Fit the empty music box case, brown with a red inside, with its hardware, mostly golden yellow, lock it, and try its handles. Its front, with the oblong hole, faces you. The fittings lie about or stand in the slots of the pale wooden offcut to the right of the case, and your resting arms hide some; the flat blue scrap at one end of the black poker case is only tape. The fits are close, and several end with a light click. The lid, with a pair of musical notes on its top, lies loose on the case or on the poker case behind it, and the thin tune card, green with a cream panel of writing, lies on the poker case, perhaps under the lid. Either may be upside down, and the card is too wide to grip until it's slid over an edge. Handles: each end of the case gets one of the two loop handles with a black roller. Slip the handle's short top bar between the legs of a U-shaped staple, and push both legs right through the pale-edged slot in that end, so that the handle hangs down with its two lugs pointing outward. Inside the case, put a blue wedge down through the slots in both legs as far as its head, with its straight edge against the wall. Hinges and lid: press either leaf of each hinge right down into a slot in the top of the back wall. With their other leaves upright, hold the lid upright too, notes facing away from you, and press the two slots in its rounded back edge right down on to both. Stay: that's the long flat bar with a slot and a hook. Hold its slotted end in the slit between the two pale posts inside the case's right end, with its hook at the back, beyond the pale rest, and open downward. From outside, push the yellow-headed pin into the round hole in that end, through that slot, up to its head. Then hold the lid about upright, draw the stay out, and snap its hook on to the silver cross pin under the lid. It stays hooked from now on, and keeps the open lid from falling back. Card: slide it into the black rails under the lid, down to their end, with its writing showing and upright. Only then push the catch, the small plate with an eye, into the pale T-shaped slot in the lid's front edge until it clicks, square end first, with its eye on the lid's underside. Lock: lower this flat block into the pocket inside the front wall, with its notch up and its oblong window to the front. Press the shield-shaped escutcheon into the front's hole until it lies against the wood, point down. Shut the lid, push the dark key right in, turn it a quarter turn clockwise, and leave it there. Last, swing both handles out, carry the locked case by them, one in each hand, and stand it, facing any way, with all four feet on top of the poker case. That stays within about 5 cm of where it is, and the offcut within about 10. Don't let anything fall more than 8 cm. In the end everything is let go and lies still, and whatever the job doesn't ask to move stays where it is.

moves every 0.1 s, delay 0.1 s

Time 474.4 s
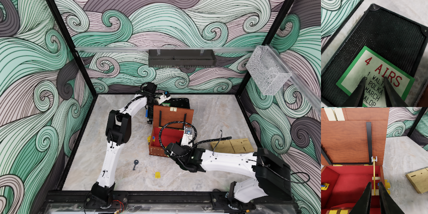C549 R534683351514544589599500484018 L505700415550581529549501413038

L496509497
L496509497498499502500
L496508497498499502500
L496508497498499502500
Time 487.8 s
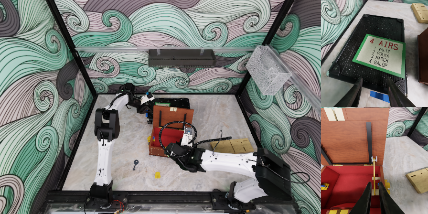C549 R534683351514544589599500484018 L485699415575565516521499402052

L503509501
L503508501
L503508500
L503509500
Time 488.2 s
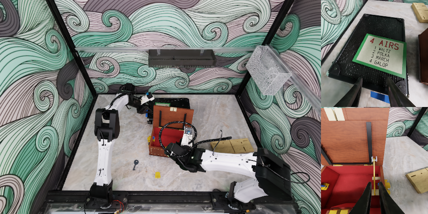C549 R534683351514544589599500484018 L485699415575564516521500402052

L502509500
L502509499
L501508499
L500508500
L499506501
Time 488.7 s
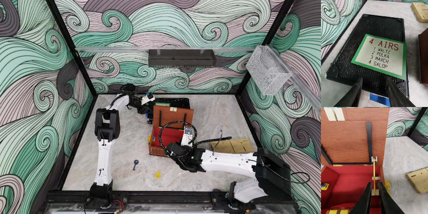C549 R534683351514544589599500484018 L486700415575564516521500402052

L499506501
L499505501
L499503501
L499502501
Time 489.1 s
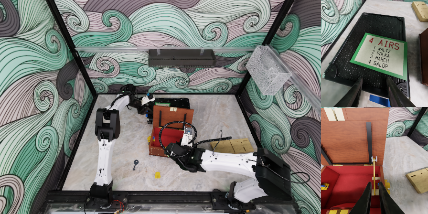C549 R534683351514544589599500484018 L486701415575565516521500402052

L499502501
L499502500
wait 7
L503502501
L507502502
L513502502
L518502502
L522502502
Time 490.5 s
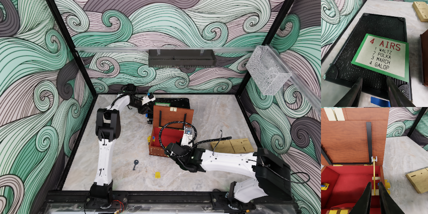C549 R534683351514544589599500484018 L487701416575565516521500402052

L523502502499500499500
L522502502
L521502502
L515502501
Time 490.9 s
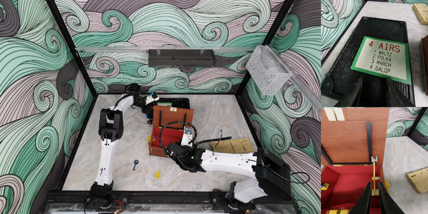C549 R534683351514544589599500484018 L494701417575564516521500402052

L515502501
L514502500
L514502501
L512502500
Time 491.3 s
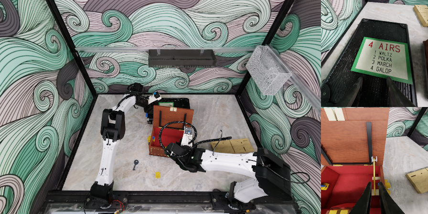C549 R534683351514544589599500484018 L497701417575564516521500402052

L511502499
L511502499
L513502499
L514502500
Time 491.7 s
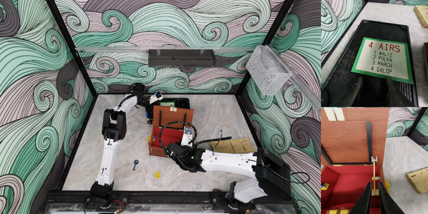C549 R534683351514544589599500484018 L499701418575564516521500402052

L511502499
L508503498
L505503497
L504503498
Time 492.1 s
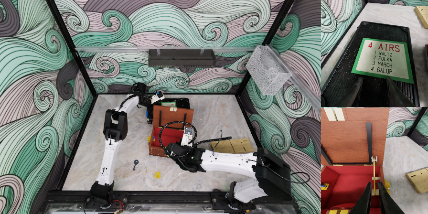C549 R534683351514544589599500484018 L501701418575564516521500402052

L504502497
L504502498
L504502498
L503502498
L502502498
L501502498
